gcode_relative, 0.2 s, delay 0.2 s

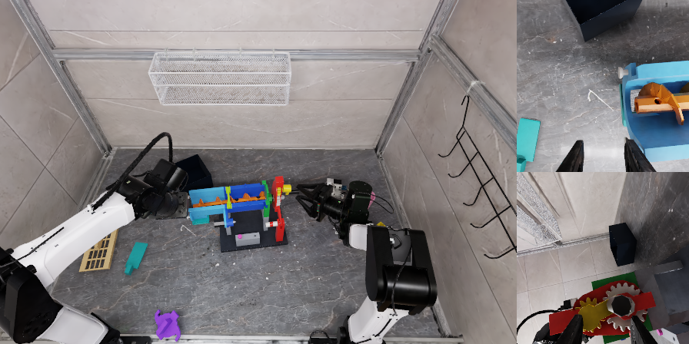R 403 -202 162, 59 79 -17, -24 -3 -97, 39. L 334 164 177, 46 0 -89, 6 -100 3, 35. Camera -115 -77 873, 65 1 -76, 1 -100 0

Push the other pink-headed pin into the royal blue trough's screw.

T1 G91 G1 X-5.5 Y7.7 Z7.0 A-3.8 B-2.5 C1.2 S34.3
T2 G91 G1 X-6.9 Y26.3 Z-12.5 A0.6 B-1.2 C0.5 S35.1
